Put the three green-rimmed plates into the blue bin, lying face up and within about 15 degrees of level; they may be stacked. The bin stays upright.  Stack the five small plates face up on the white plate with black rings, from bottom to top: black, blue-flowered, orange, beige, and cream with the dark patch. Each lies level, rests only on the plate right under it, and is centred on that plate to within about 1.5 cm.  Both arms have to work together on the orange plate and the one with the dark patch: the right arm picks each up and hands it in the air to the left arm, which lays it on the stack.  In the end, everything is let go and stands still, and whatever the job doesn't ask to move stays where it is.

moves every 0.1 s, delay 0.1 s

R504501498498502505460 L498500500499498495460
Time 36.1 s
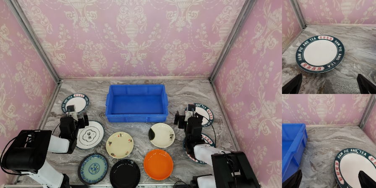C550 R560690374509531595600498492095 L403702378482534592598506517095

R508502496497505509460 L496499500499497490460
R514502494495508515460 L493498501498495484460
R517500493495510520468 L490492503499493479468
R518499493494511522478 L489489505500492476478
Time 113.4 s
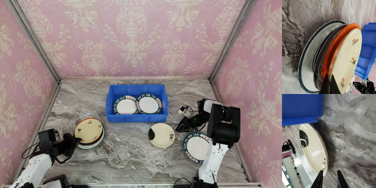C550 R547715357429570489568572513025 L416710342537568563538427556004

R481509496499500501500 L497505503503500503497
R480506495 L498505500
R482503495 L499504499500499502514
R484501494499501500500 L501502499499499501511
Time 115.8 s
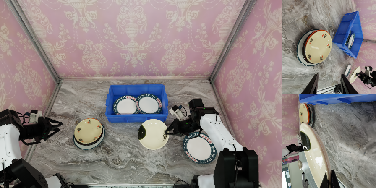C550 R524682339425566505566573516005 L402673341552568552555427540040

R458475503505507505495 L512500490494502495500
R458478508505507504495 L510500491494501495500
R458480512506508503495 L509500491495501495500
R458482516506508502495 L508500493495501496500
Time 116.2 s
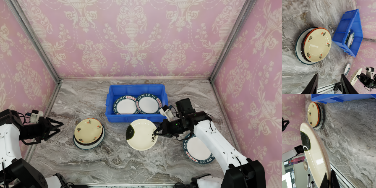C550 R508677335423564504564576513005 L404673340554568550553426542040

R457482519507508502495 L506501495496501497500
R456481522508508503495 L504501497498500498500
R454481527508508503495 L501501498
R452480529509508504495
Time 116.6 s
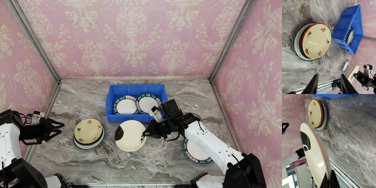C550 R496678335425567503567574509005 L405673339556568548552426543040

R451479530509507505495
R450481530509507505495
R450482530509506505495
R450482530508506506495
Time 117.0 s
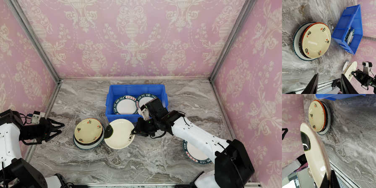C550 R483680338427568502568573505005 L405673339556567548552426543040

R450484530508505506495
R449485530508505506495
R449486529507504506495
R449488528507503507495
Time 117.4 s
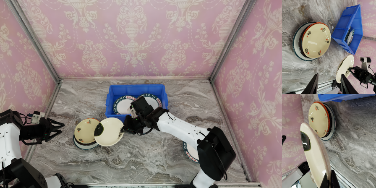C550 R468684343429570500570571501005 L405673339556567548552426543040

R450489528507503507495
R450490527506503507495
R451493527506503507495
R454494526506503507495
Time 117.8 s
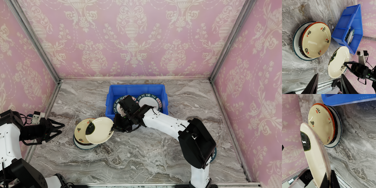C550 R457689347430571497571570498005 L406673339557567548552426543040

R459494524507503507495
R464492522507502507495
R468488520508502507495
R472485519509502507495
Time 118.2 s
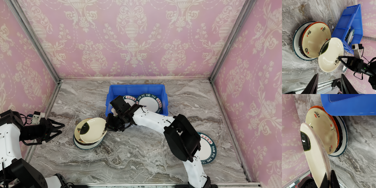C550 R448695350430572495572569495005 L406673339557567548552426543040

R475484517509502507495
R478484515509502507495
R479484515508502507495
R479484515508501507495
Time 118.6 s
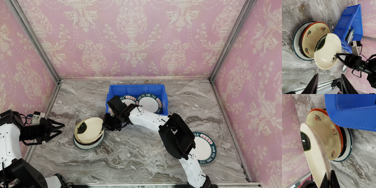C550 R446697351431572495572569494005 L406673339557567548552426543040

R479483516509501507495
R479483515509501507495
R482483512508501507495
R484481511508501507495
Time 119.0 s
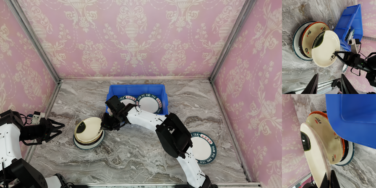C550 R443699352430572495572569494005 L406673339557567548552426543040

R485480511509501507495
R486478511509501507495
R486478511509501507495
R486478511509501507495
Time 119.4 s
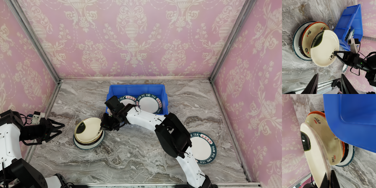C550 R443699352430572495572569494005 L406673339557567548552426543040

R487480511509501507495
R490484509507501506495
R494488507505501504495
R497491505503501503495
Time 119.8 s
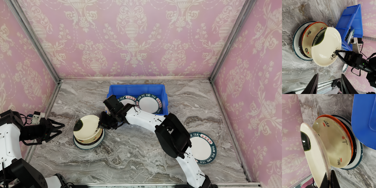C550 R440696354427569499569572497005 L406673339557567548552426543040

R498492503
R499494501
R500495500
R500495500
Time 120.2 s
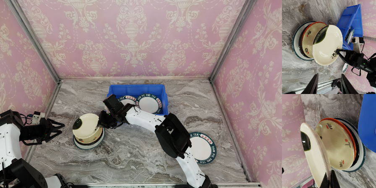C550 R440695355427568501568573498005 L406673339557567548552426543040

R501496500
R501496500
R501496500
R501496499
R501496500
R501496500
R501496500
R501497499
R501497499
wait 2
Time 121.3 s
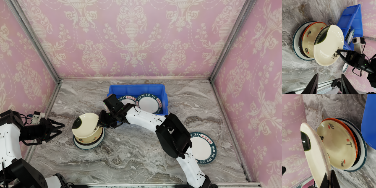C550 R439693355426567501567574499005 L406673339557567548552426543040

R501503499
R501503499
R501504499
R501503499 L501515500500500498500
R501503499 L502530500499500496500
R501503500 L502536500499500496500
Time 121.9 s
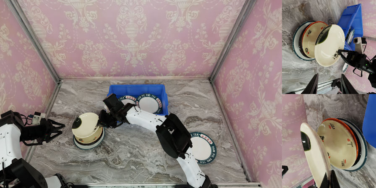C550 R439693355426567501567574499005 L407679337559567546549426545040

R500503499 L501536504501500496500
R501503499 L501535509503500495500
R501503499 L505530513503500496500
R501503499 L509523517503500498500
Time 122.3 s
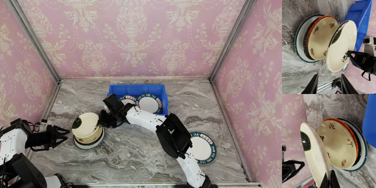C550 R439693355426567501567574499005 L409690337562564545545424547040

R500503499 L511514521504500500500
R500503499 L512511521504500501500
R501503499 L507508518503499501490
R501503500 L503505514503498501490
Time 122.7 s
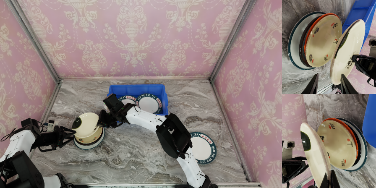C550 R440693355426567501567574499005 L414695341563563545545423545036

R500503500 L499502511502498501478
R500503500 L499501507502499501484
R500502500 L499500505501500501492
R500502500 L500500503
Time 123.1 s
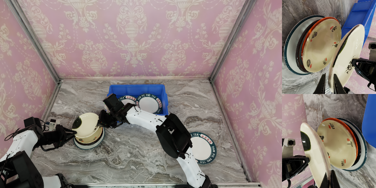C550 R440693355426567501567574498005 L413695343562563547545423545015

R500502500 L500500503
R500502500 L500500503
R500502500 L500500503501500501485
R500502500 L499500502501500501485
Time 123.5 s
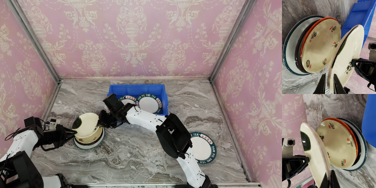C550 R440693355426567501567574498005 L414695343562563547545422544005

R500502500
R500502500
R500502500
R500502500
R500502500
R501502500500500499525
R501502500500500499525
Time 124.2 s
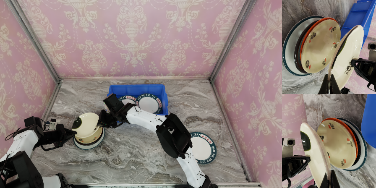C550 R440693355426567501567574498019 L413695343562563547545422544005

R506497500500500499524
R512492500500500499506
R522484499
R528476497
